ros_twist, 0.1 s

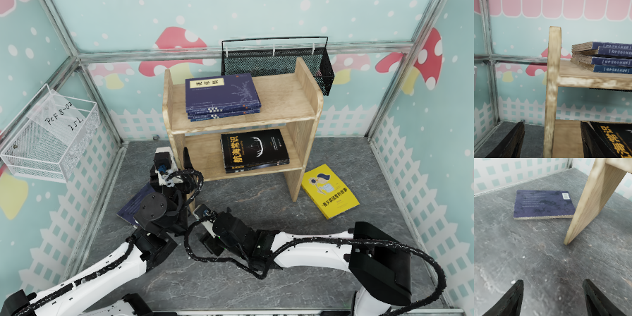R 237 123 137, 57 64 -51, 78 -61 10, 62. L 320 187 375, 97 13 20, 12 -99 4, 54. Camera -133 17 877, 66 1 -75, 0 -100 -2

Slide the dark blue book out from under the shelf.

right_twist: {linear: {x: 0.000, y: 0.000, z: 0.000}, angular: {x: 0.00, y: 0.00, z: 0.00}}
right_gripper: {position: 0.062}
left_twist: {linear: {x: -0.051, y: -0.003, z: 0.139}, angular: {x: -0.13, y: -0.23, z: -0.07}}
left_gripper: {position: 0.055}
